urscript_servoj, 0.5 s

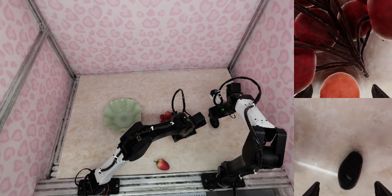R joints -10 87 63 -48 -9 -27, 325 -333 102, 30 11 -95, 32 -95 0, 73. L joints -65 136 113 -55 -11 -81, 246 -141 26, 25 -9 -96, 29 -94 16, 78. Camera -136 47 949, 57 0 -82, -4 -100 -3
servoj([-0.1691, 1.5253, 1.0913, -0.8452, -0.1581, -0.4746]) # right
rq_move(55) # right
servoj([-1.1322, 2.3710, 1.9726, -0.9648, -0.1859, -1.4201]) # left
rq_move(40) # left

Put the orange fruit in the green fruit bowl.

servoj([-0.1670, 1.5178, 1.1802, -0.9308, -0.2220, -0.5981]) # right
rq_move(93) # right
servoj([-1.1336, 2.3710, 1.9564, -0.9498, -0.1780, -1.3998]) # left
rq_move(43) # left
